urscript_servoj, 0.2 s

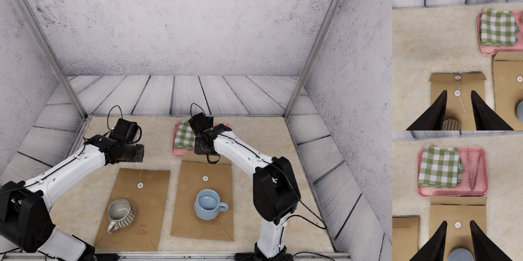R joints 33 104 87 -48 17 32, 399 -116 159, 50 -3 -86, -7 -100 0, 39. L joints -25 87 70 -42 -8 -18, 359 170 172, 52 -7 -85, -8 -100 3, 39. Camera -149 -67 880, 67 0 -74, 0 -100 0
servoj([0.5722, 1.8230, 1.5145, -0.8309, 0.2928, 0.5563]) # right
rq_move(142) # right
servoj([-0.4300, 1.5269, 1.2212, -0.7347, -0.1483, -0.3117]) # left
rq_move(141) # left

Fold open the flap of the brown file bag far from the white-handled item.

servoj([0.5746, 1.8380, 1.5348, -0.8411, 0.3161, 0.5712]) # right
rq_move(139) # right
servoj([-0.4323, 1.5534, 1.2149, -0.7233, -0.1753, -0.3214]) # left
rq_move(140) # left
